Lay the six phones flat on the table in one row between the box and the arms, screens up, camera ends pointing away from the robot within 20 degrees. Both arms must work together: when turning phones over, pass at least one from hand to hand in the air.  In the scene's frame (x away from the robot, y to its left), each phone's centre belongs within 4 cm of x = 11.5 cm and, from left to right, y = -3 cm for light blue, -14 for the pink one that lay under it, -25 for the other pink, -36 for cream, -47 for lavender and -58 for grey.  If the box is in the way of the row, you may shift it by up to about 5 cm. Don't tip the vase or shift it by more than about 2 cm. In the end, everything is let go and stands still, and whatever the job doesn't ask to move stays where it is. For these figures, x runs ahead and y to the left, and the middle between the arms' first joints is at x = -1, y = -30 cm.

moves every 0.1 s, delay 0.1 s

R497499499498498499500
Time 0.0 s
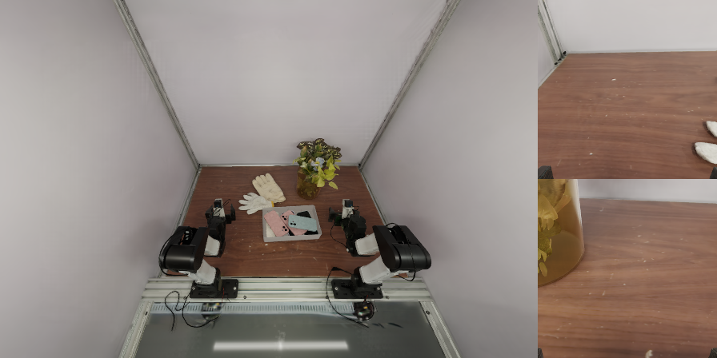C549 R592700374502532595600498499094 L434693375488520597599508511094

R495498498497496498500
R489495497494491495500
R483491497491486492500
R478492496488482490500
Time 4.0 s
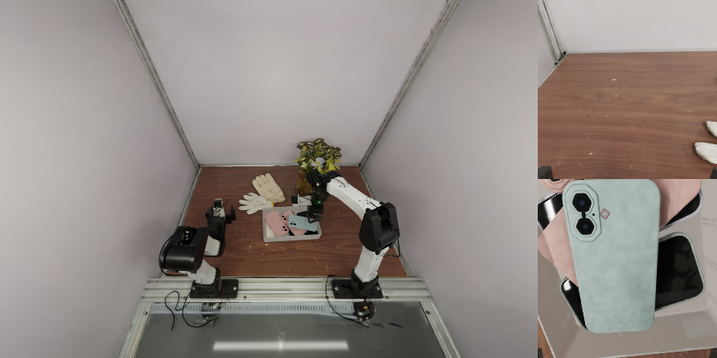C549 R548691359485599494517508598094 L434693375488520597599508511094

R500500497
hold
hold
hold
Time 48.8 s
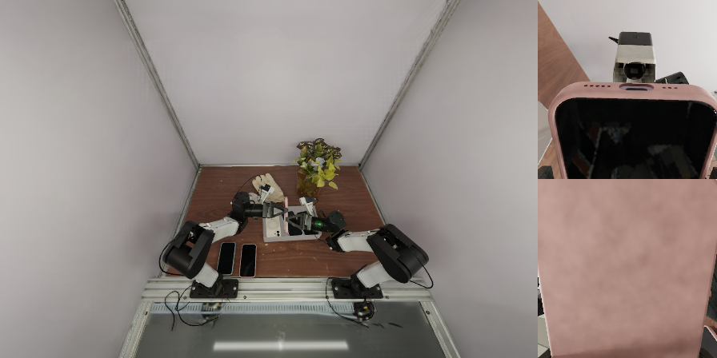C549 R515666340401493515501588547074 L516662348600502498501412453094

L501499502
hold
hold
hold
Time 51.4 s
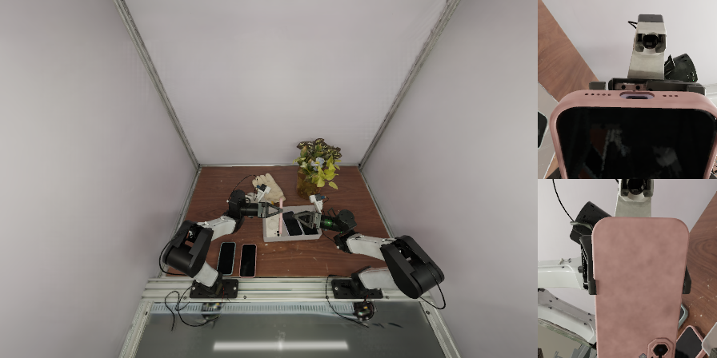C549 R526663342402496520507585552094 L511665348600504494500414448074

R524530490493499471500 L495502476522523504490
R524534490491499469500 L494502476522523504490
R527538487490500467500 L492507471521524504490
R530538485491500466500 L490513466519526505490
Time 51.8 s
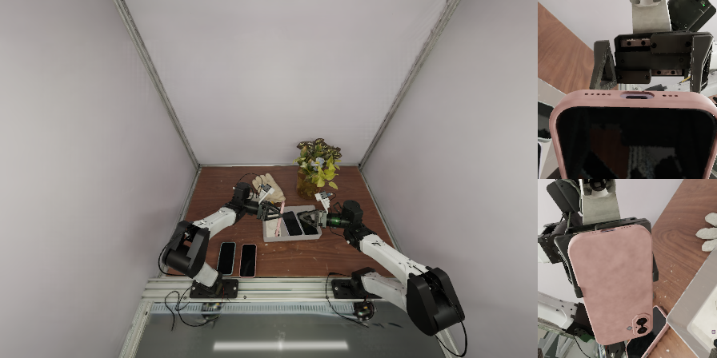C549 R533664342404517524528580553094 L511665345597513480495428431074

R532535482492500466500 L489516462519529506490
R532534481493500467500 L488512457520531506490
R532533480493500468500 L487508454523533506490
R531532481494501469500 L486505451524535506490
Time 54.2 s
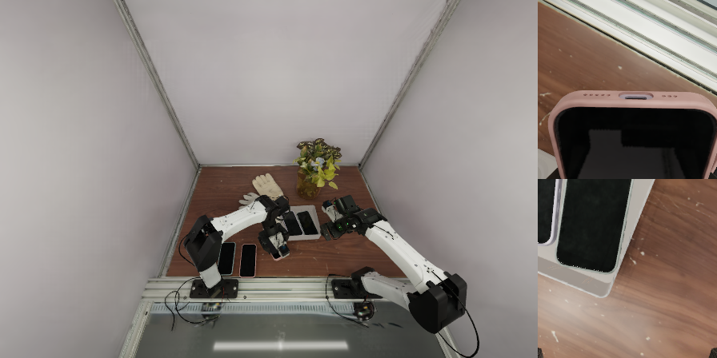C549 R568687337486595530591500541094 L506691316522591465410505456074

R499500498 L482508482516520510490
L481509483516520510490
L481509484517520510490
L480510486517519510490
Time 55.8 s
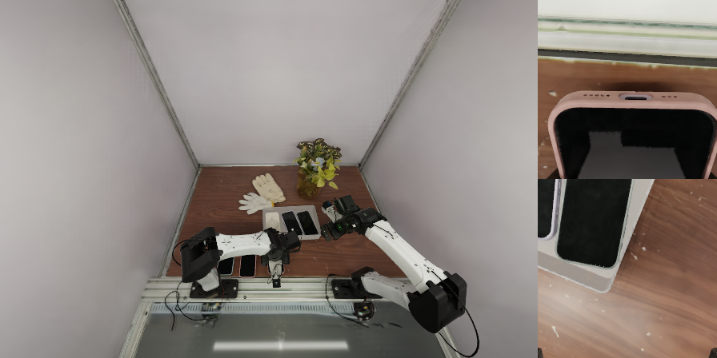C549 R568687337487595528591500542094 L504710309506600503400506497074

L482511493497503508490
L482510493497503508490
L482507493497502508490
L483504493497502509490
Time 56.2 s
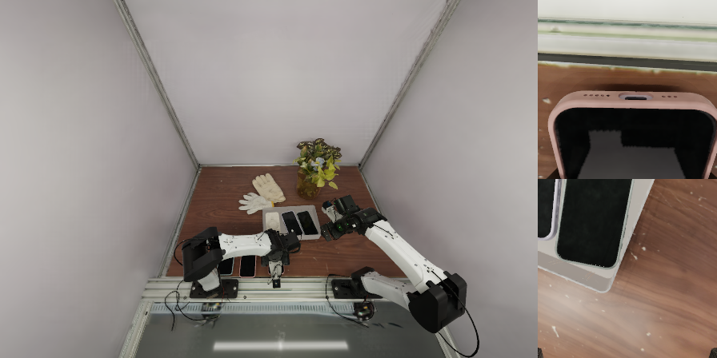C549 R568687337487595528591500542094 L504712309506600503400506498074

L482503493497502509490
L482503492497502509490
L482502493497502508490
L482501493497502508490
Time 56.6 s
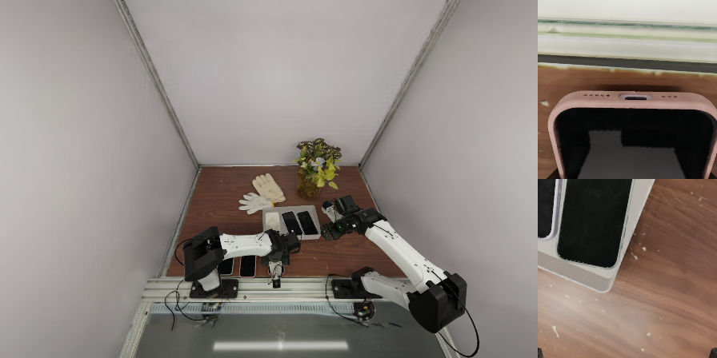C549 R568687337487595528591500542094 L504713309506600503400506498074

L483501493497502508490
L486501494498501507490
L490501496498501505490
L494500498
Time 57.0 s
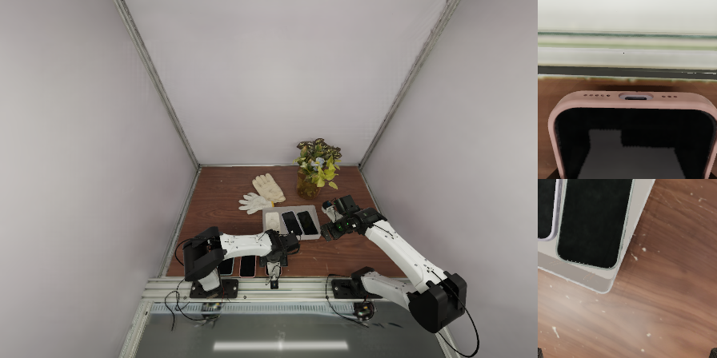C549 R568687337487595529591500542094 L501713308500600501400500500074

L498500499
hold
hold
hold
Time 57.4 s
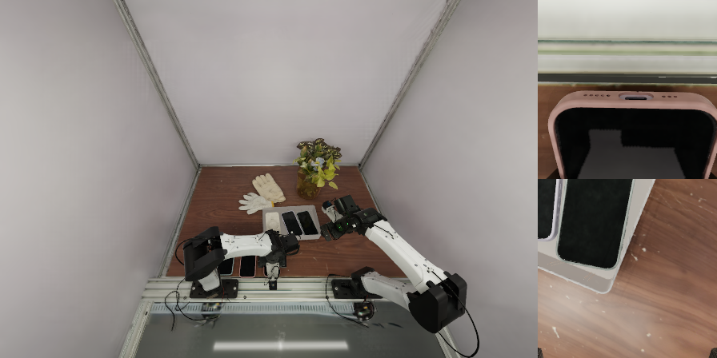C549 R568687337487595529591500542094 L499713307498600500400498500074

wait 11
L501503500
L501507500
L501510500
L499512500
L497512499
L496512498
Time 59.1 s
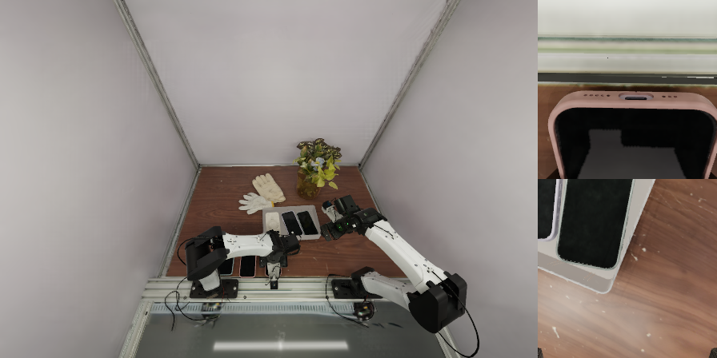C549 R568687337487595529591500542094 L501715308499600500400499500074

L496512498
L496510498
L495508498
L495505498
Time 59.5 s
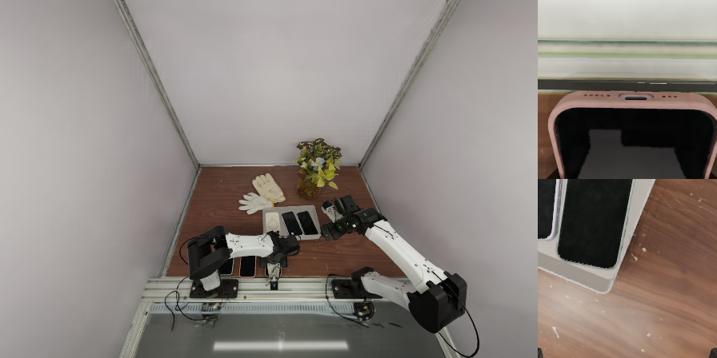C549 R568687337487595529591500542094 L501717308499600500400499500074

L495505498
L495504497
L495504497
L495504497
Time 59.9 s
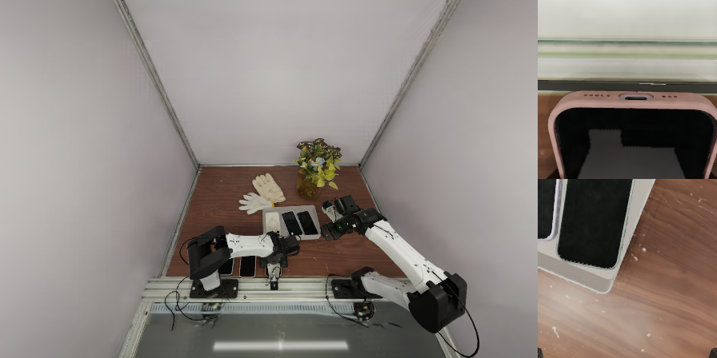C549 R568687337487595529591500542094 L501717308500600501400500500074

L495504498
L495503498500500501521
L495503498500500502521
L495502498500500502517
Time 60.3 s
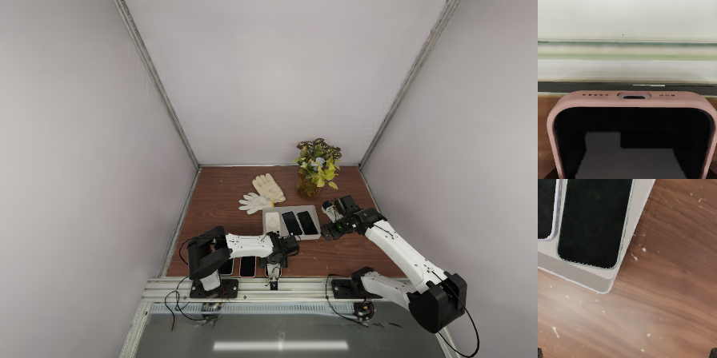C549 R568687337487595529591500542094 L500718308500600501400500500085

hold
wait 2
R500500500500500500492 L499495500
R500500500500500500492 L499488500
R500500500500500500491 L498475501500499500500
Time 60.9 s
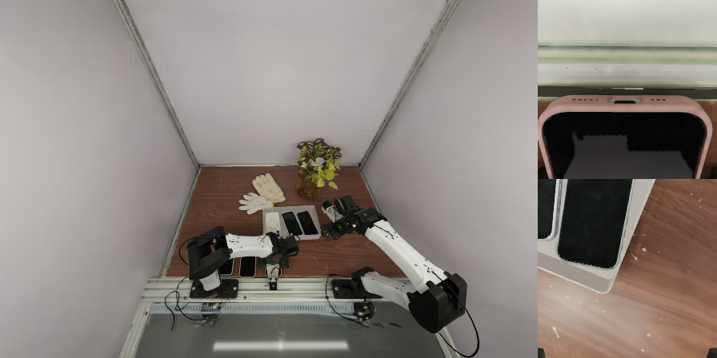C549 R568687337487595529591500542089 L500718308499600500400499500094

R500500500500500500495 L497462502500498500500
R500500500500500500492 L496455511500493497500
R500500500500500500495 L492455517500488495500
R500500500500500500493 L482465525499481495500
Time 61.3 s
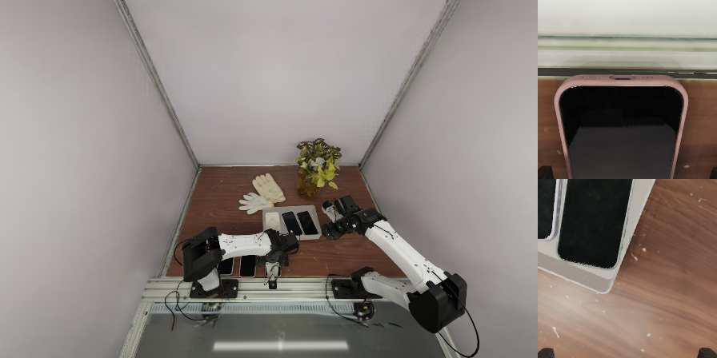C549 R568687337487595529591500542080 L499710309499600501400499498094

R500500500500500500495 L477473528497477495500
R500500500500500500492 L476476529497475493500
R500500500500500500495 L477478528497475492500
R500500500500500500492 L477478524498475491500
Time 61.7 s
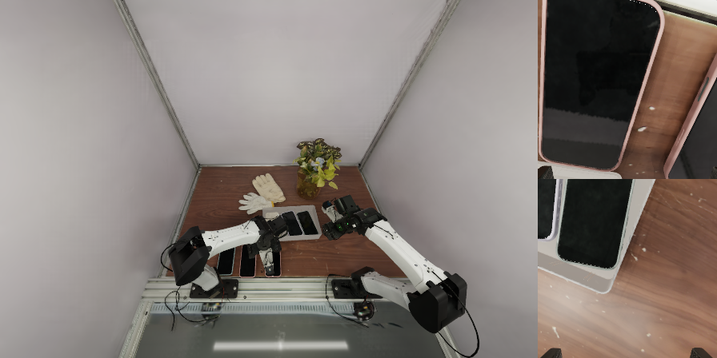C549 R568687337487595529591500542071 L491704319503600500403502474094

R500500500500500500495 L475480521498476491500
R500500500500500500492 L473481519499475491500
R500500500500500500495 L471482518499475491500
R500500500500500500493 L471483515499475491500
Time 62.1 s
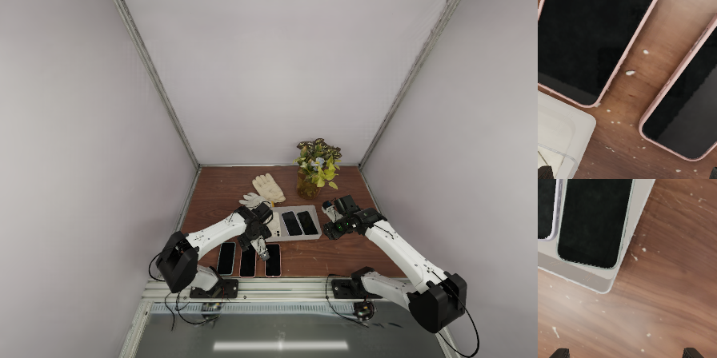C549 R568687337487595529591500542062 L481699328510600502414509449094

R500500500500500500495 L471483514499475491500
R500500500500500500492 L471484511499475491500
R500500500500500500495 L471484509500475491500
R497500500500501500493 L471484507501476491500
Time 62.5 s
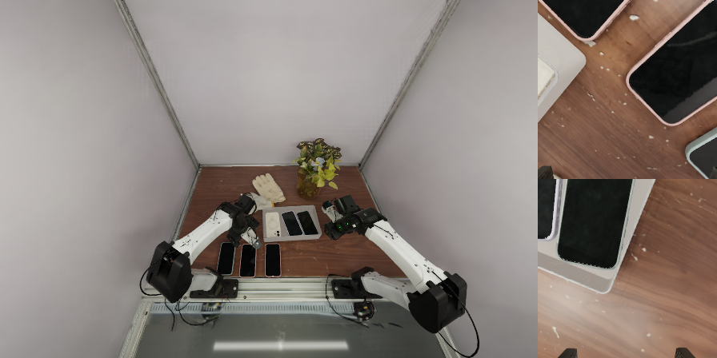C549 R568687337487595529591500542053 L470695334515599505432514428094

R495500501500501500495 L471484507501476491500
R481500502500503500492 L471485505502475491500
R468500505500505500495 L471486504502475491500
R458500508501508500493 L476487501503478491500
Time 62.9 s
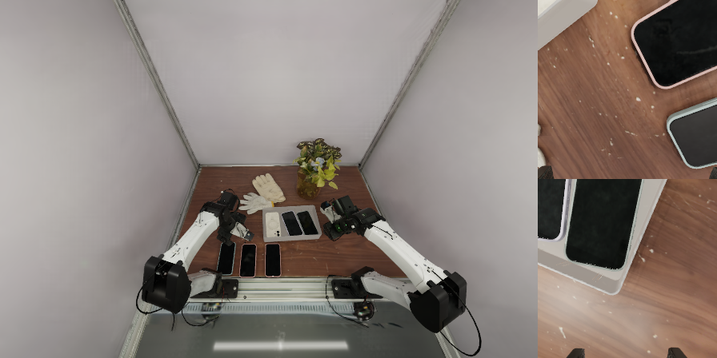C549 R564687336486595528590501543045 L458691336519598512455519413094

R457498512502511500495 L480487501503481492500
R458496514503513500500 L483488500503483492500
R472495513503512500500 L491490500502488494500
R472496513503513500495 L493492500502488494500
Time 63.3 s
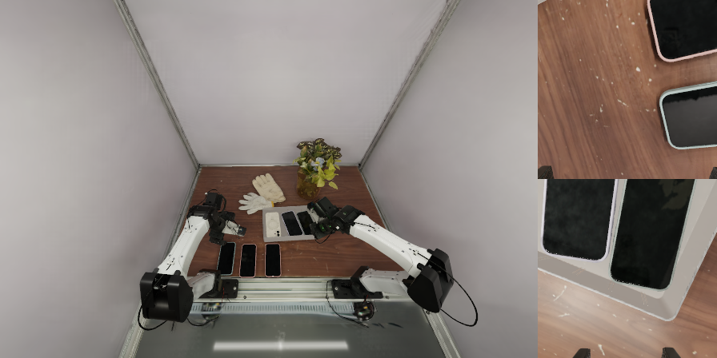C549 R548688337487595527592501540040 L449689337521596519477523405094

R469497512503513499495 L495492501501487494500
R459498512503512499500 L493492501501485493500
R470499510503510499500 L495492502502488494500
R472499510503510499495 L499492502501487494500
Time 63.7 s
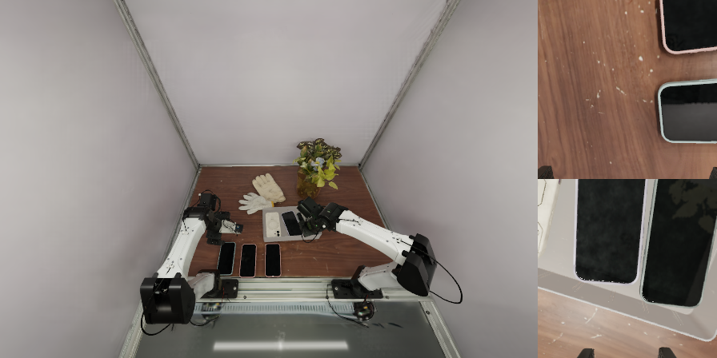C549 R538688338489595528594501534035 L447688336521596520488523403094

R470499510503511499495 L502493502500486494500
R460500511502511499500 L501494502499483493500
R472502508502509498500 L501494502500487494500
R474504508501509498494 L502494502500486494500
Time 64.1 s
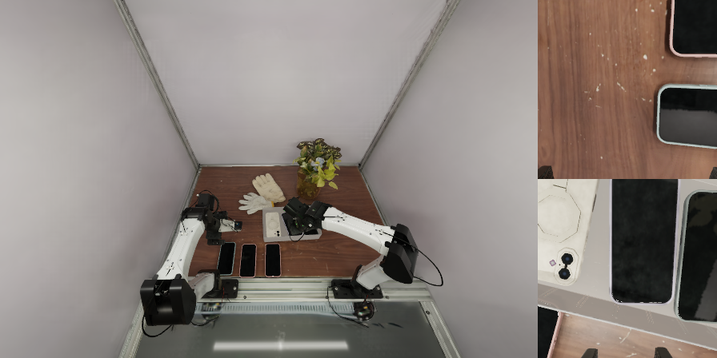C549 R527688341490595530596502528031 L446688336521596520500521402094

R472504507502510497494 L503494502499485494500
R462505508502510497500 L503494502499482493500
R473506505501508496500 L503494503500486494500
R476507505501509496495 L503494503500486494500
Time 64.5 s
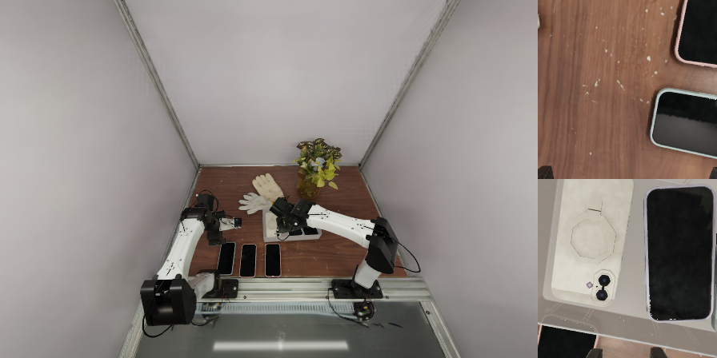C549 R515689343491595531597502522026 L446688336522596520514518403094

R476507506501510496495 L503493503500485494500
R466508507502510496500 L502493503499483494500
R476509504501507495500 L502494503500486494500
R481510503501507495500 L502493503500486494500
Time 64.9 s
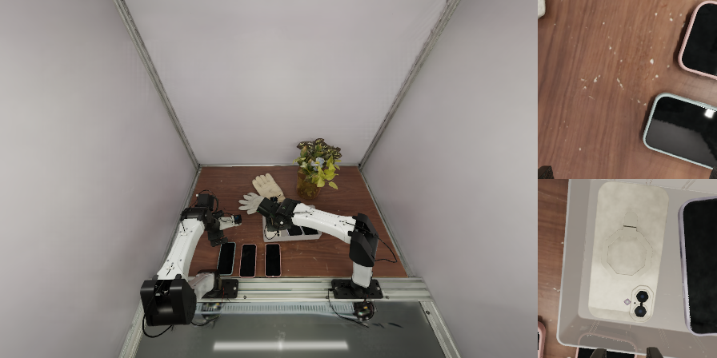C549 R503690344492595531599503516022 L446688336522596520527514405094

R486508503501507494500 L502493503500487495500
R483507504501507495500 L502494503500487495500
R485509502501506494500 L502493504501488495500
R491510501501506494500 L502493504501489495500
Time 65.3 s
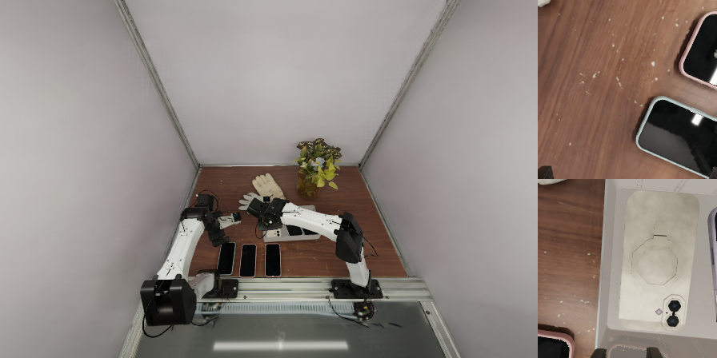C549 R495691346493595532599504512022 L446688336522596520538510408094

R496509501501505494500 L502493504502491496500
R498508501501504494500 L502493504502491496500
R498508502501504494500 L502493504502490496500
R497508502501503494500 L502493504501489495500
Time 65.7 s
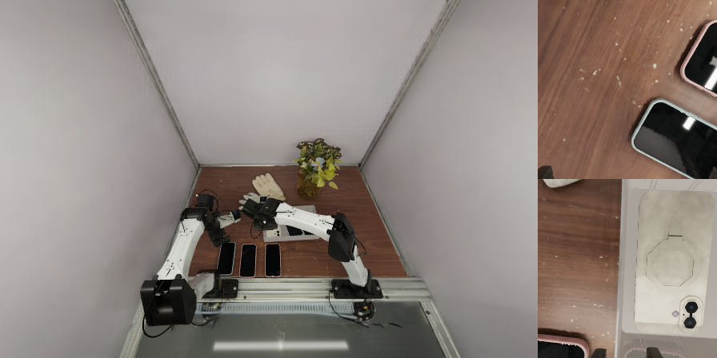C549 R492691346494595531600504509022 L446688336522596520545508411094

R497509501501503494500 L502494504501488495500
R498509501501503494500 L502494504501488495500
R500509500502503494500 L502494504502490496500
R502508501502503494500 L502494504501487495500
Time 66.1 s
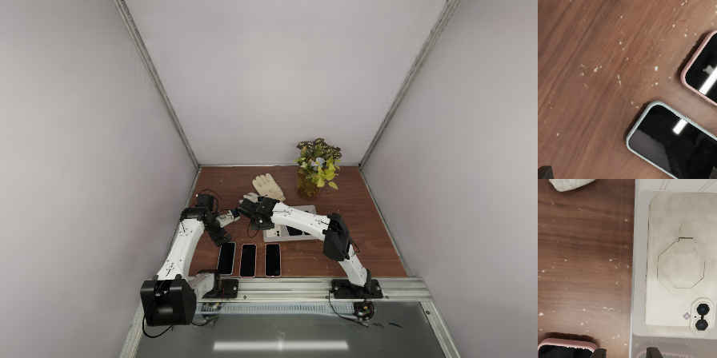C549 R489691346494595531600504507022 L446688336522596520554505416094

R505508500502502494500 L502493504499483494500
R505508501502502494500 L502493504499483494500
R505508501502501494500 L502493504500484494500
R505508501501501494500 L502493505501489496500
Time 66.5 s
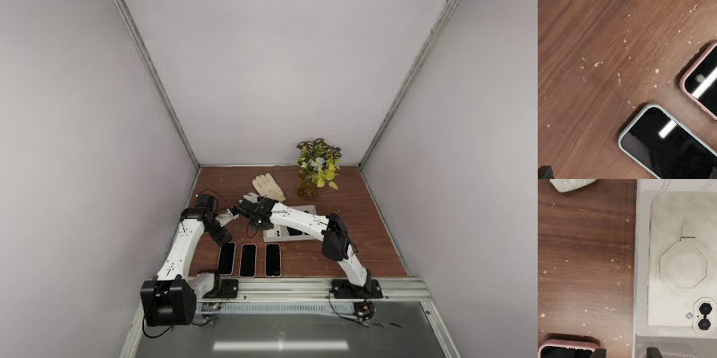C549 R488692346495595532600503506022 L446688335522596519565501424094

R504507501501501495500 L502493505502493496500
R503504501501501497500 L502493505503496497500
R502501500 L502493505504497498500
L502493505504498498500
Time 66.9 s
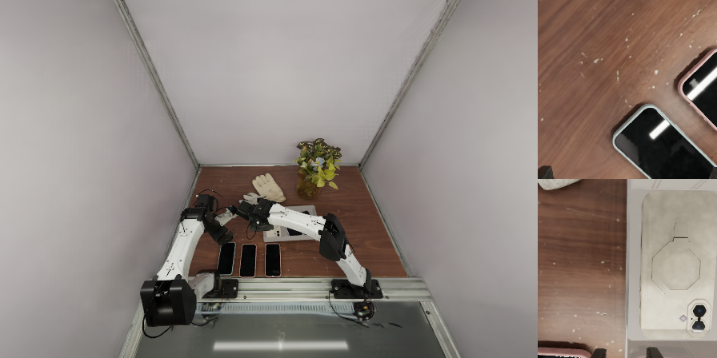C549 R490694346500595532600498505022 L446688335522596519569498428094

L502493505504498498500
L501494505504499498500
L501495505503500499500
L500496505
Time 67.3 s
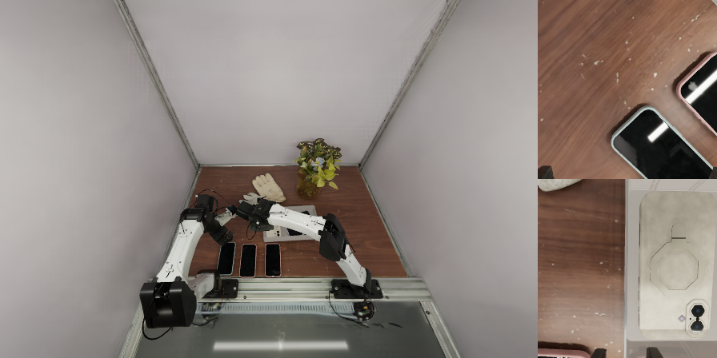C549 R490694346500594533600498505022 L446687335523595520570498429094

L500497505
L500497504
L500497503
L499497502
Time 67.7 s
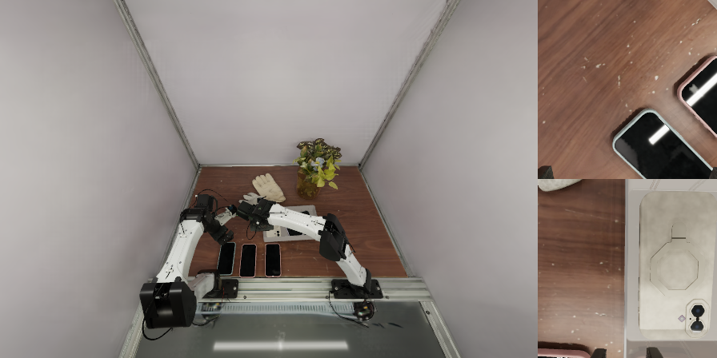C549 R490694346500594533600498505022 L447687336524595521570498429094

L500498502
L500498501
L500500501
hold
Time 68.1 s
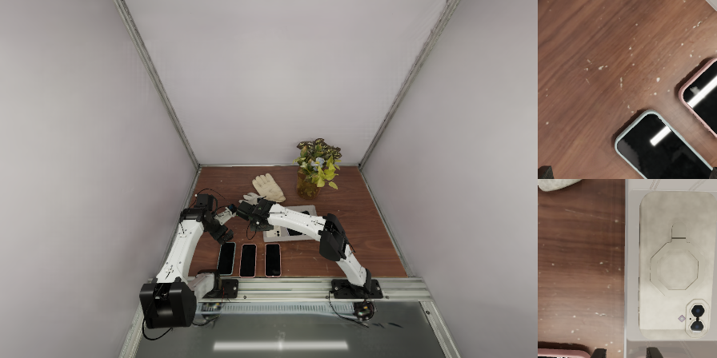C549 R490694346500594533600498505022 L447686336524595522570499429094

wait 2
R500507508
R499513515
R499525517
R499537516499500499500
R498543512
R493541508
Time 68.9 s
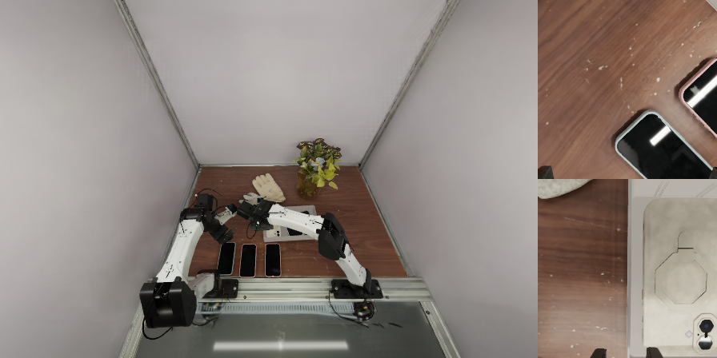C549 R489699349500594534600499505022 L447687336524595522570499429094

R492528505
R491522504
R492520504
R495518503
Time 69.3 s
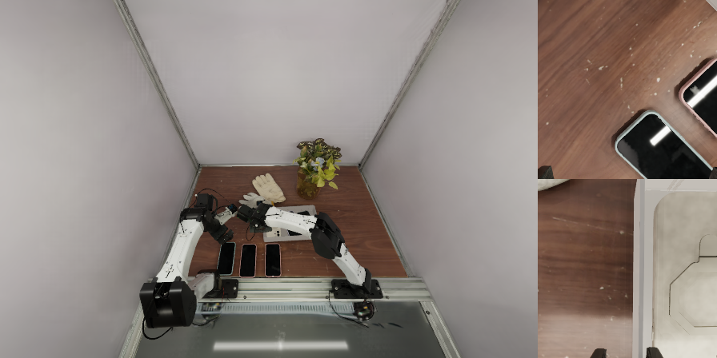C549 R487706350500594533600498504022 L447687336524595522570499429094

R498520503
R498519502
R498520502
R498520502
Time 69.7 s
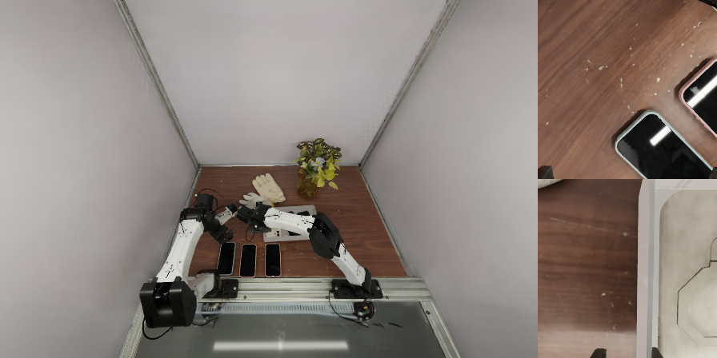C549 R487709351500594534600498504022 L447687336524595522570499429094

R498520502
R498519501
R498520501
R499517501
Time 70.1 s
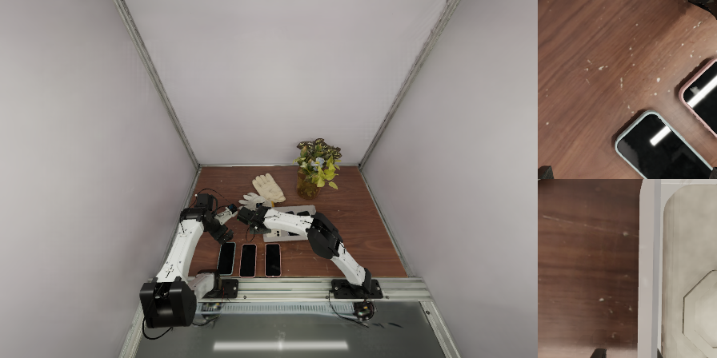C549 R487712351500594534600498504022 L447687336524595522570499429094

R499515501
R498512501
R499511501
R499511501
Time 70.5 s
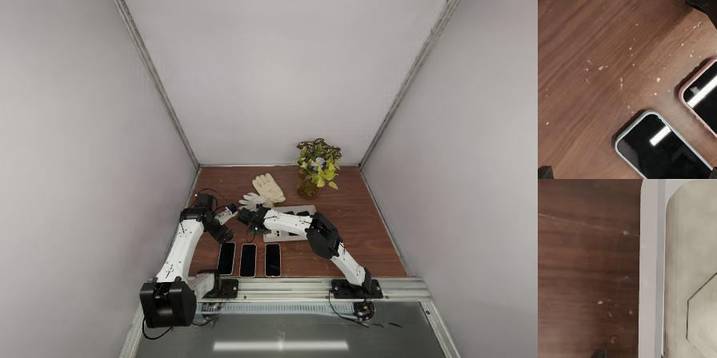C549 R487713351500594534600498504022 L447687336524595522570499429094

R499511501
R499510501
R498508500
R498503500
hold
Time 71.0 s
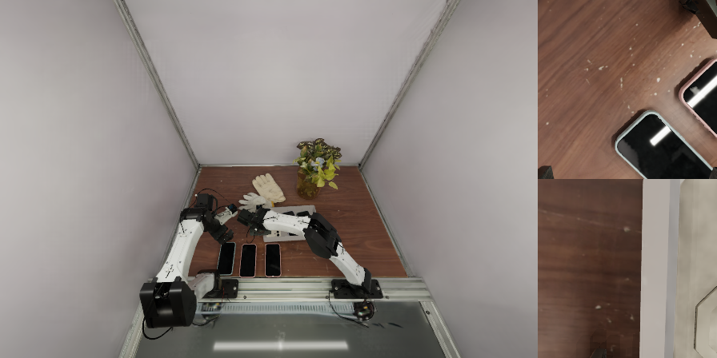C549 R487716351501594533600497505022 L447687336524595522570499429094

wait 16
R500499501500500500508
R501499501500500500508
R505499501500501500515
R510500501501501499510
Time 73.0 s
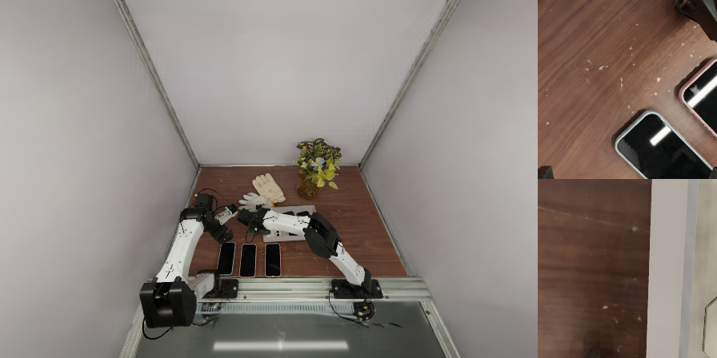C549 R486716351499595532600500505031 L447687336523595522570499429094

R514500500501501498515
R518500499501501496510
R520501498500501495506
R523501498499501494500
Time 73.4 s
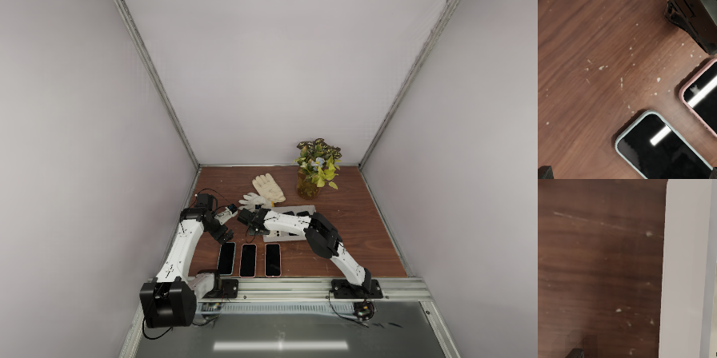C549 R484716351495594533600503506047 L447687336523595522570499429094

R523501498499501494500
R523501498499502493500
R523490498499502493500
R523479498499502493500
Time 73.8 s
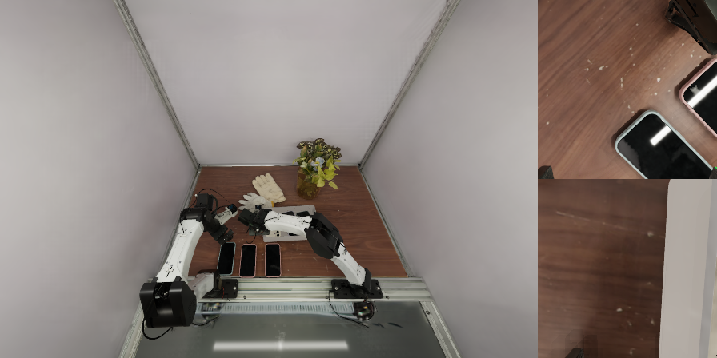C549 R484715351494594534600504507047 L447687336523595522570499429094

R526460497498502493514
R526440498497502494514
R535439496495502495533
R544448493493502495525
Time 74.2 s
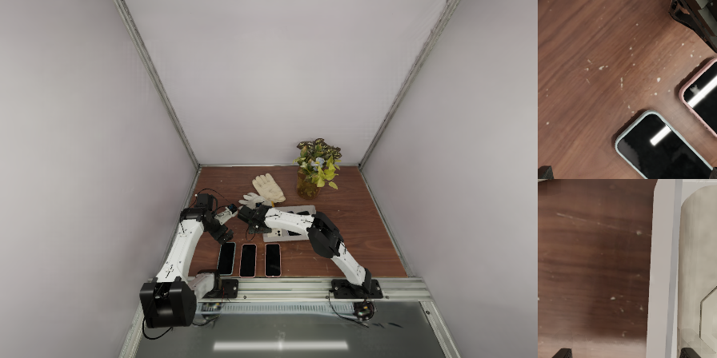C549 R486709351496595531600503506066 L447687336523595522570499429094

R550464489492501494514
R547478487491500493500
R540487486492500492500
R534489485493499493500
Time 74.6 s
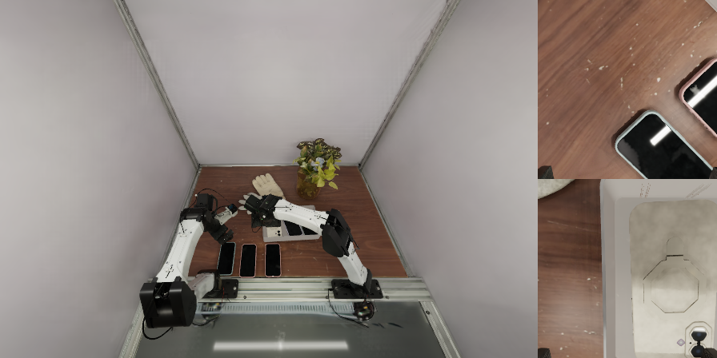C549 R494698351495597525600503505085 L447687336523595522570499429094

R530488485494499494500
R528486485495499495500
R526484487496499496500
R526485487496499495500
